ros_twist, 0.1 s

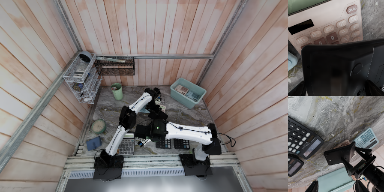R 149 -2 213, 50 -4 -86, 68 64 36, 49. L 354 -42 79, -14 -25 -96, -61 -74 28, 80. Camera -120 66 893, 63 -2 -78, -3 -100 0

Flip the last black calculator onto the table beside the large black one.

right_twist: {linear: {x: 0.060, y: 0.070, z: -0.013}, angular: {x: -0.17, y: -0.60, z: 0.10}}
right_gripper: {position: 0.049}
left_twist: {linear: {x: -0.031, y: 0.039, z: 0.032}, angular: {x: -0.09, y: 0.76, z: 1.09}}
left_gripper: {position: 0.055}
